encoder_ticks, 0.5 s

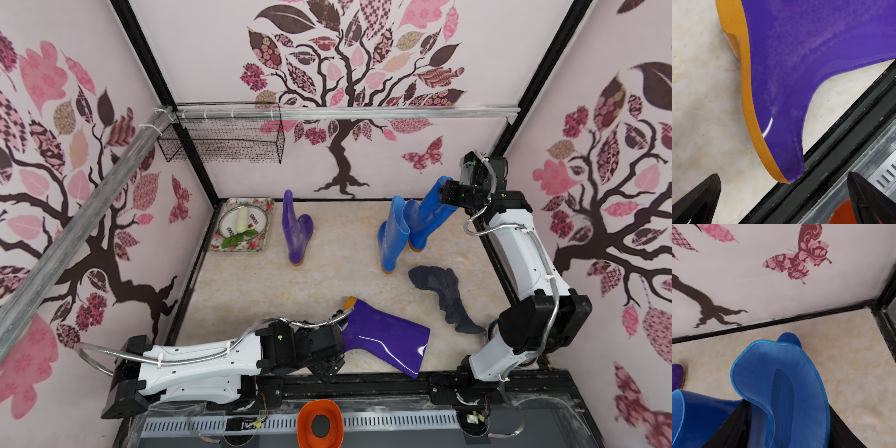R joints -1 94 100 -43 -5 12, 468 -294 316, 79 7 -61, -7 -97 -21, 47. L joints -79 61 45 -52 -12 -29, 82 84 118, 29 -32 -90, -72 -69 1, 95. Camera -123 60 882, 64 -1 -77, -2 -100 0
2039,3120,3182,1561,1994,2186,47,1150,2745,2561,1457,1916,1713,95

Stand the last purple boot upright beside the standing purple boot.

2032,3123,3160,1548,2005,2211,2,1150,2745,2561,1455,1916,1713,95
